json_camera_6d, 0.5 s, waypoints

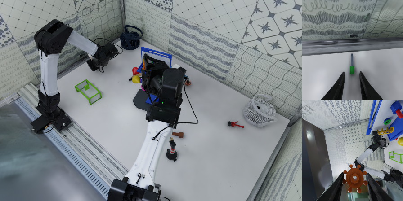R -19 -124 701, -45 -71 55, -18 67 72, 47. L -342 -223 1221, -51 -10 86, 73 -57 37, 32. Camera 856, 0 -62 -79
{"right": {"position": [-0.019, -0.124, 0.701], "rotation": [0.876, -0.225, 0.427, -0.179, 0.670, 0.720], "gripper": 0.047}, "left": {"position": [-0.342, -0.223, 1.221], "rotation": [-0.452, -0.817, -0.359, 0.733, -0.569, 0.372], "gripper": 0.032}}

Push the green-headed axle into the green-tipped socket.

{"right": {"position": [-0.019, -0.124, 0.701], "rotation": [0.875, -0.226, 0.427, -0.179, 0.670, 0.721], "gripper": 0.003}, "left": {"position": [-0.350, -0.220, 1.239], "rotation": [-0.465, -0.818, -0.338, 0.738, -0.569, 0.362], "gripper": 0.031}}
